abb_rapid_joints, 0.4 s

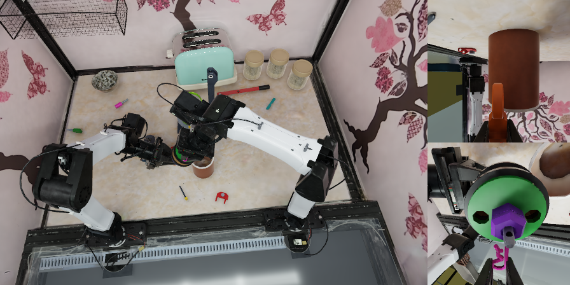R joints 57 98 99 -71 -18 70, 171 36 237, -7 44 -89, -21 -88 -42, 15. L joints -14 97 50 -39 66 -95, 219 81 112, -22 -88 -42, 97 -24 0, 14. Camera -133 -28 915, 45 -3 -89, -8 -100 -1
T_ROB_R: MoveAbsJ [57.3,97.9,98.7,-71.0,-18.1,69.7], vmax, fine, tool0;
T_ROB_R: g_MoveTo 15.2;
T_ROB_L: MoveAbsJ [-14.4,96.8,50.0,-39.2,66.3,-94.9], vmax, fine, tool0;
T_ROB_L: g_MoveTo 14.1;

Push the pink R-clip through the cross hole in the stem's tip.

T_ROB_R: MoveAbsJ [56.4,98.5,99.2,-71.5,-18.5,68.8], vmax, fine, tool0;
T_ROB_R: g_MoveTo 0.0;
T_ROB_L: g_MoveTo 0.0;
